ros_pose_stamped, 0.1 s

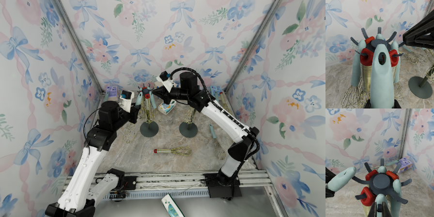R 351 86 412, 36 90 -26, 93 -38 -3, 5. L 288 177 379, 82 -48 -31, -48 -87 8, 24. Camera -130 79 913, 60 -5 -80, -4 -100 3
right_pose: {position: {x: 0.3513, y: 0.0863, z: 0.4118}, orientation: {x: -0.665, y: -0.434, z: -0.497, w: 0.351}}
right_gripper: {position: 0.0054}
left_pose: {position: {x: 0.2884, y: 0.1768, z: 0.3792}, orientation: {x: 0.789, y: -0.181, z: 0.560, w: 0.177}}
left_gripper: {position: 0.0242}

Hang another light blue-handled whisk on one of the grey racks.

right_pose: {position: {x: 0.3516, y: 0.0880, z: 0.4129}, orientation: {x: -0.668, y: -0.431, z: -0.495, w: 0.351}}
right_gripper: {position: 0.0000}
left_pose: {position: {x: 0.2933, y: 0.1756, z: 0.3699}, orientation: {x: 0.799, y: -0.181, z: 0.546, w: 0.177}}
left_gripper: {position: 0.0000}
